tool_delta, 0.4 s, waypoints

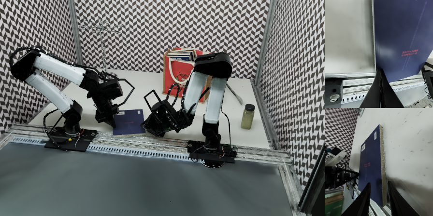R -67 708 994, -63 52 58, 67 73 8, 34. L -214 705 1002, 27 95 12, 95 -29 12, 0. Camera 733, 1 52 85, 100 -1 0

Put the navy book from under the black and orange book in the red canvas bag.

R494486510500500501499 L501502508498500499500
